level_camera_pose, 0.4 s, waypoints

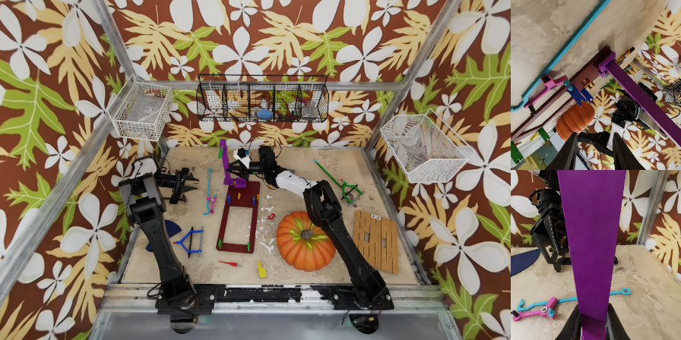R -115 744 608, -98 15 10, 9 -1 100, 22. L -263 770 539, 87 46 18, 20 -66 73, 33. Camera 881, 0 78 63, 100 0 0
R471686402402515510509499600022 L434693385587546518520434573033

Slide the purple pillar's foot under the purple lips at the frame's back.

R471688402402516511511500599000 L434693385587546518520434573034
